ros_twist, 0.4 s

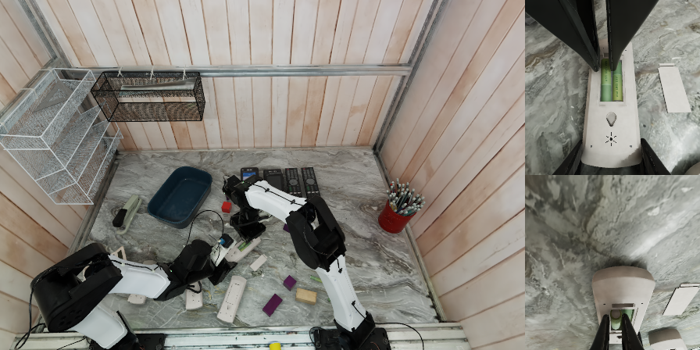R 302 -15 37, -13 12 -98, -75 -66 2, 12. L 243 42 15, 51 -58 -64, -75 -66 0, 48. Camera -138 -68 891, 64 -1 -77, -2 -100 -1

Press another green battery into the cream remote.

right_twist: {linear: {x: 0.000, y: -0.001, z: 0.042}, angular: {x: 0.00, y: -0.01, z: 0.00}}
right_gripper: {position: 0.013}
left_twist: {linear: {x: 0.000, y: 0.000, z: 0.000}, angular: {x: 0.00, y: 0.00, z: 0.00}}
left_gripper: {position: 0.041}
